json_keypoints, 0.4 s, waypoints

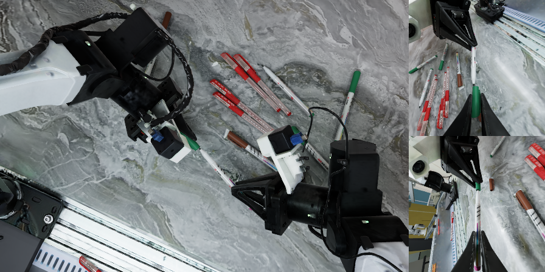R 178 -60 75, -17 85 -51, 63 -31 -72, 9. L 219 56 70, -19 -77 -61, -88 41 -25, 13. Camera 145 -10 746, 13 6 -99, 41 -91 0
{"right": {"points": [197.9, -161.6, 135.6, 168.9, -55.7, 85.1, 187.2, -64.6, 64.3]}, "left": {"points": [241.1, 148.5, 142.6, 204.3, 62.6, 65.7, 233.1, 49.2, 73.9]}}

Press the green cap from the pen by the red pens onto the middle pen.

{"right": {"points": [198.7, -161.3, 136.0, 172.8, -56.5, 82.6, 185.5, -62.6, 68.3]}, "left": {"points": [234.9, 136.8, 145.3, 206.2, 46.4, 71.2, 224.0, 38.8, 76.3]}}
